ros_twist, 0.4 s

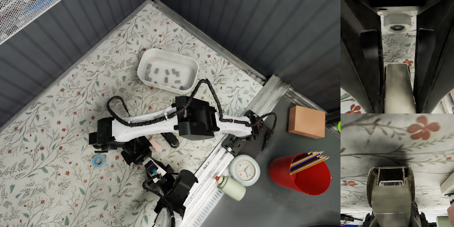R 219 30 43, -53 6 -85, -13 -99 1, 22. L 210 32 12, 91 -12 -40, -14 -99 -1, 27. Camera 139 -8 760, 18 -21 -96, -76 -65 0

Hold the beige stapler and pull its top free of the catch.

right_twist: {linear: {x: 0.040, y: -0.005, z: 0.030}, angular: {x: 0.00, y: -0.22, z: 0.00}}
right_gripper: {position: 0.020}
left_twist: {linear: {x: 0.001, y: 0.000, z: 0.000}, angular: {x: 0.00, y: 0.00, z: 0.01}}
left_gripper: {position: 0.020}
